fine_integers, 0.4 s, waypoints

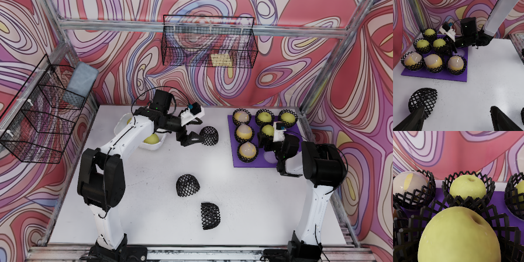R 533 -313 45, 94 18 -28, 17 -98 -5, 89. L 396 27 234, 10 -89 -45, -99 -11 1, 80. Camera -121 54 886, 62 -2 -78, 1 -100 3
53252,-31285,4507,-24011,-1597,-17864,8853,39587,2706,23384,16490,-14579,10018,7966

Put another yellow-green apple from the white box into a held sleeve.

53129,-31508,3837,-23974,-1571,-17905,8072,40361,3926,22878,17336,-14304,10071,8054
